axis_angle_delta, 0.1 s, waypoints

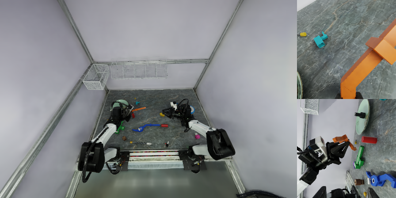R 304 -96 184, 34 93 -17, 8 -21 -97, 43. L 336 204 129, 69 -46 -56, -64 -75 -16, 13. Camera -108 38 889, 62 0 -78, -2 -100 -1

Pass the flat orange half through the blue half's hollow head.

right position: 0.3 1.2 2.3; rotation: 0.77 0.61 -0.16 11.8; gripper: 4.4
left position: 1.4 -1.7 4.8; rotation: -0.06 -0.96 -0.29 13.3; gripper: 0.0
